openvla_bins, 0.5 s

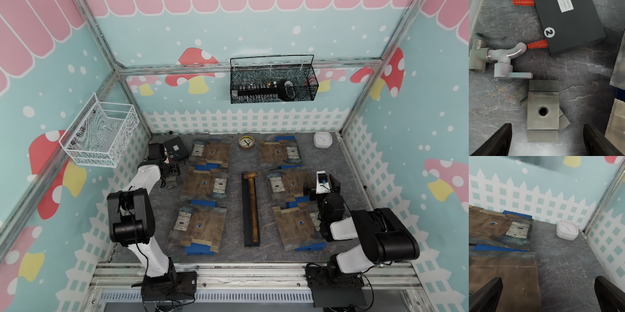R 364 99 892, 8 -71 70, 96 -13 -24, 93. L -312 72 978, -8 12 99, 97 -20 11, 73. Camera 906, -2 -61 -80

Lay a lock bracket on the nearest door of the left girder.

128 128 128 128 128 128 253 126 128 133 116 129 128 197
